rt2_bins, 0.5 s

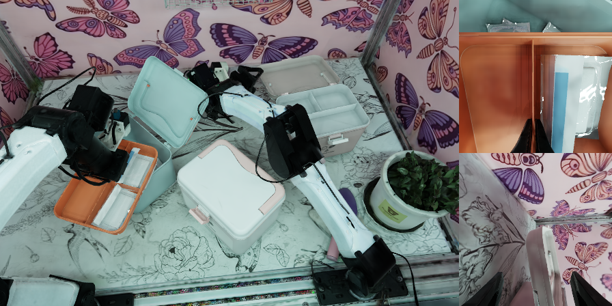R 575 -146 99, 60 -77 -19, 0 -24 97, 69. L 264 226 153, 22 -4 -97, -37 -93 -4, 2. Camera -128 5 782, 55 -6 -83, -10 -99 0

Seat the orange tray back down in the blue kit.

0 148 143 124 195 129 163 231 147 137 149 128 127 180 255
